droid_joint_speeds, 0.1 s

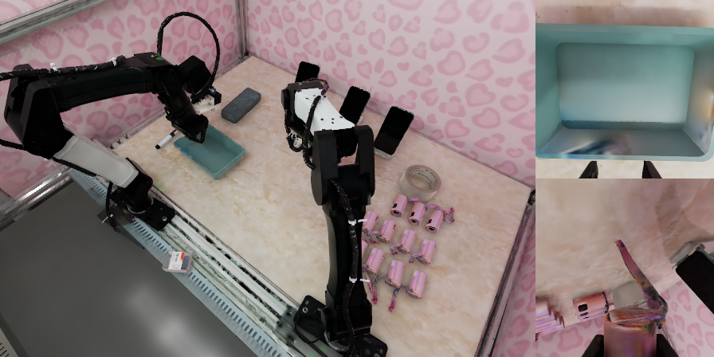R joints 43 129 113 -81 42 -51, 385 -107 109, 39 -56 -73, 92 21 33, 30. L joints -12 69 53 -64 -1 -3, 220 262 114, 18 -3 -98, -15 -99 0, 28. Camera -169 -224 733, 49 31 -81, 53 -84 0

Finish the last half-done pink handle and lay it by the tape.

[-0.10, -0.15, -0.18, 0.13, -0.16, 0.24, 1.00, 0.00, 0.00, 0.00, 0.00, 0.00, 0.00, 0.68]
